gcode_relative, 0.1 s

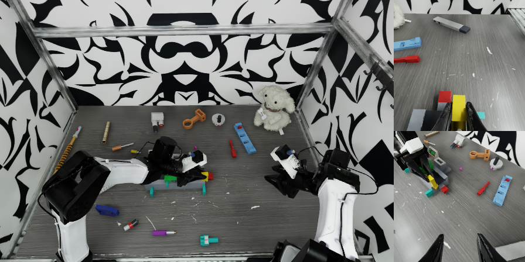R 243 -292 196, 56 58 -59, 73 -68 1, 40. L 302 -72 89, 5 -88 -48, -100 -5 -1, 14. Camera -130 -47 861, 64 -1 -77, -1 -100 0

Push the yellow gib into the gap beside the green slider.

T1 G91 G1 X0.0 Y0.0 Z0.0 A0.0 B0.0 C0.0 S39.5
T2 G91 G1 X-0.4 Y1.9 Z0.0 A0.0 B0.0 C0.0 S0.0
